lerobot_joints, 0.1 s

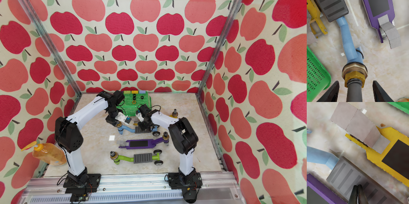R joints 35 108 74 -37 -11 2, 322 -34 52, 16 34 -93, 59 -79 -19, 0. L joints -28 110 101 -81 3 83, 314 128 144, -2 -4 -100, -93 36 0, 51. Camera -142 -90 879, 66 -3 -75, -2 -100 2
{"right_j1.pos": 35.4, "right_j2.pos": 108.0, "right_j3.pos": 74.1, "right_j4.pos": -36.6, "right_j5.pos": -11.0, "right_j6.pos": 1.5, "right_grip.pos": 0, "left_j1.pos": -28.0, "left_j2.pos": 109.5, "left_j3.pos": 100.9, "left_j4.pos": -81.3, "left_j5.pos": 2.6, "left_j6.pos": 83.4, "left_grip.pos": 58}

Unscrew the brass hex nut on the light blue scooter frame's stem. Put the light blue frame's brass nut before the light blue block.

{"right_j1.pos": 35.5, "right_j2.pos": 110.1, "right_j3.pos": 72.6, "right_j4.pos": -38.1, "right_j5.pos": -9.6, "right_j6.pos": 1.5, "right_grip.pos": 0, "left_j1.pos": -27.9, "left_j2.pos": 109.1, "left_j3.pos": 100.3, "left_j4.pos": -80.3, "left_j5.pos": 3.2, "left_j6.pos": 83.9, "left_grip.pos": 58}
